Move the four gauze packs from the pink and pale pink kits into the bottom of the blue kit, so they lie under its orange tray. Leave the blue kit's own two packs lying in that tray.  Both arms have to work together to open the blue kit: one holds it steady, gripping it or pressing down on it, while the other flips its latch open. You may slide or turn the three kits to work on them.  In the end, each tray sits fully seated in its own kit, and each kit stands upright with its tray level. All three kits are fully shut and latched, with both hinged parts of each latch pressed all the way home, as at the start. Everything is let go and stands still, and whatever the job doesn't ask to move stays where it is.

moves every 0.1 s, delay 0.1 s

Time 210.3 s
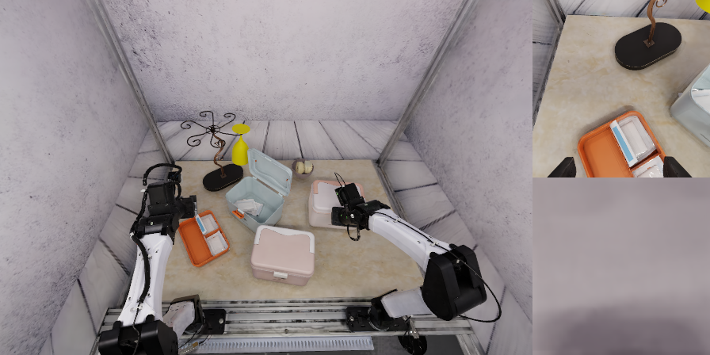C550 R575693367505586551600500491043 L430662363492565575599499511060

R500499508516502498500
R499500505511502499500
R499502502507502499500
R500503500505502499500
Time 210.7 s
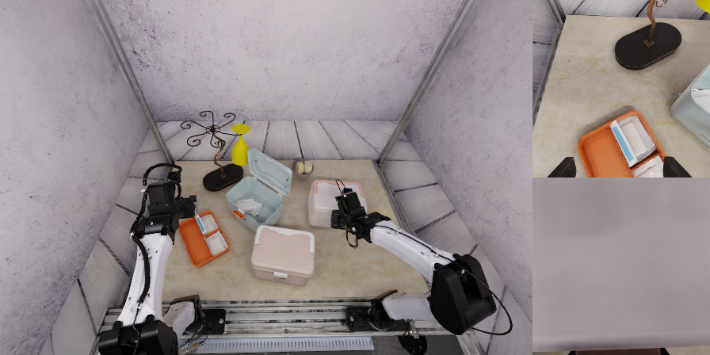C550 R575693368506579561600500491043 L430662363492565575599499511060

R500503499503501500500
R499503499
R499503499
R499503498
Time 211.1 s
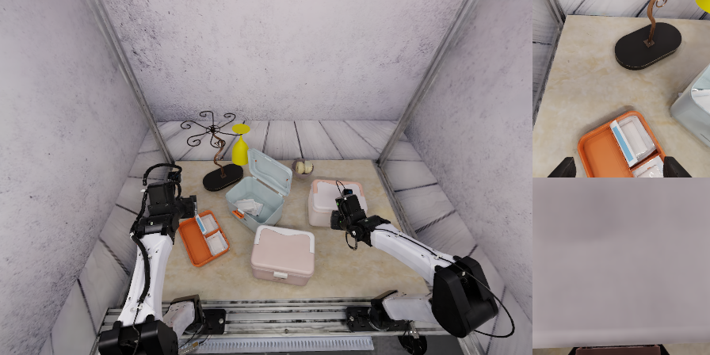C550 R575693368506577563600500491043 L430662363492565575599499511060

R499503498
R499503498
R499503498
R499503498
R499503498499501500514
R499503498499501500511
R499502499500501500506
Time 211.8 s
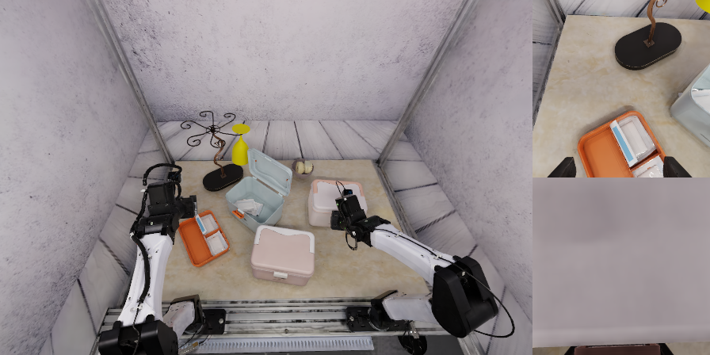C550 R575694367506578563600499491055 L430662363492565575599499511060

R499499501
R499498501
R499498501
R500497498500502500500
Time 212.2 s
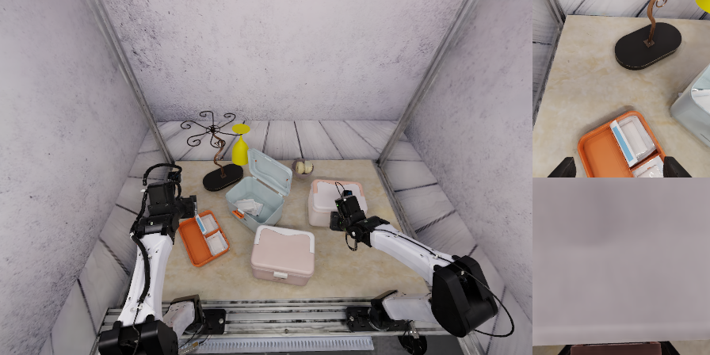C550 R575695367506578563600500491055 L430662363492565575599499511060

R502497495
R501491492502502499500
R501484490505502499500
R501480492514502499495
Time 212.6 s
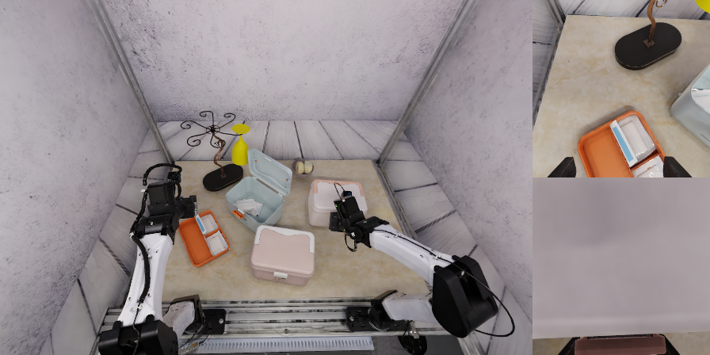C550 R573693365506576564600500490053 L430662363492565575599499511060

R503480497521503498495
R503486500523502497494
R501485505525502498494
R500485510519501499494
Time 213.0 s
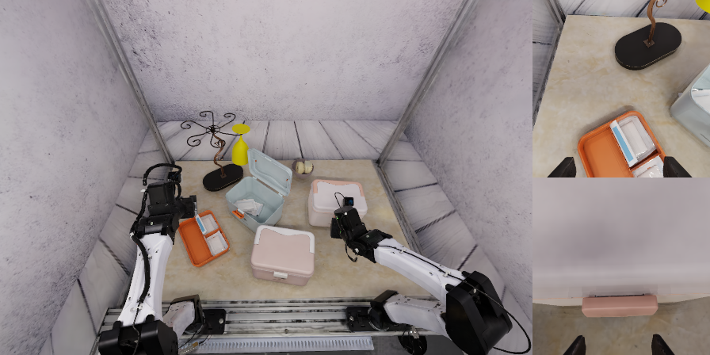C550 R574694362508566575600499490045 L430662363492565575599499511060

R500485514513500500494
R501485518510500500494
R502489517507500500494
R502493514505500500494
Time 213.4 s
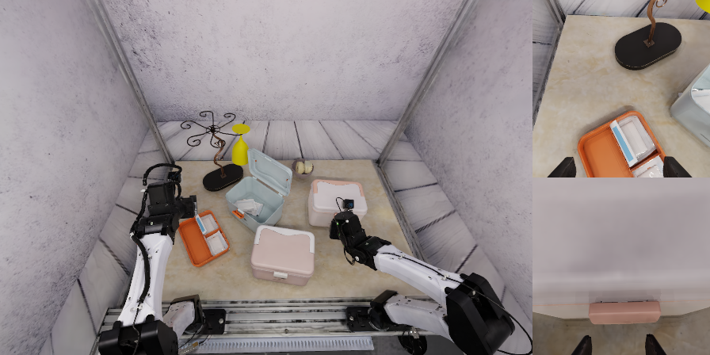C550 R574692365508560580600500490037 L430662363492565575599499511060

R502494512504500500494
R501494513503499500494
R501494513503499500494
R502494513502500500494
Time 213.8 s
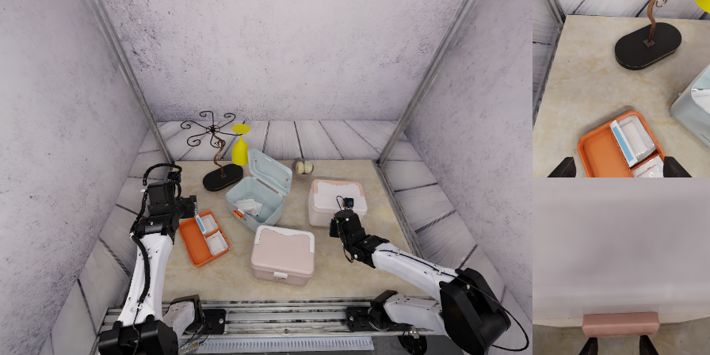C550 R574694366509560579599499490029 L430662363492565575599499511060

R501493514503500501494
R500490513504500501494
R498487512505499502494
R497484511505499502494
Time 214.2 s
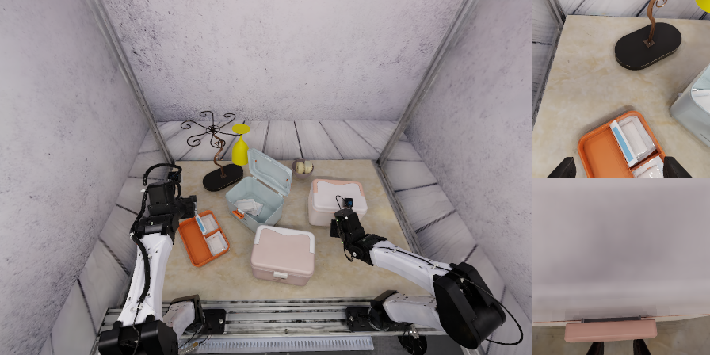C550 R576696367510562578599497489021 L430662363492565575599499511060

R497484511505499502494
R496484511505499502494
R496485511505499502494
R496486510505499502495
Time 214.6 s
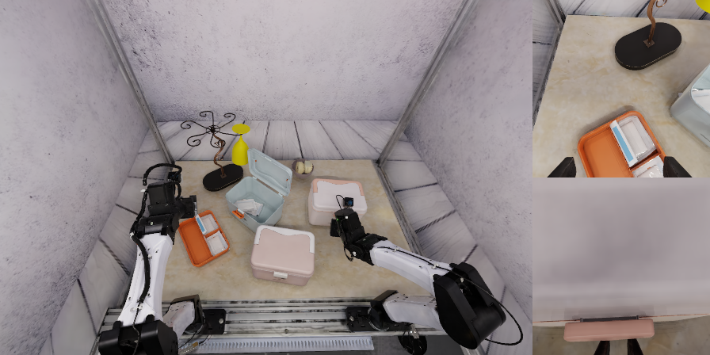C550 R575695368510561579599498489012 L430662363492565575599499511060

R497490507504499501500
R499494504
R499497502
R500498501
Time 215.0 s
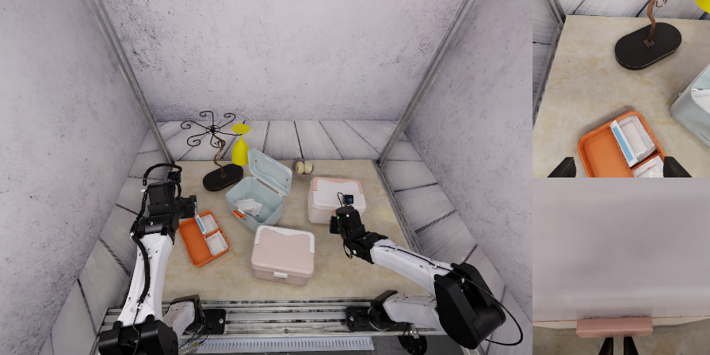C550 R575692369509559580600499490009 L430662363492565575599499511060

hold
hold
R502501496498501499500
R504502492497501499500
R503493486496502498516
